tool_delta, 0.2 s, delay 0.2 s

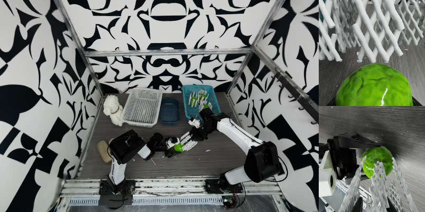R 185 769 359, -58 81 -9, 80 58 12, 26. L 121 866 349, 93 34 13, 14 -1 -99, 67. Camera 907, 0 78 63, 100 0 0

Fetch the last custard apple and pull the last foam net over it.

R502500507500499483502 L500500500500500500489
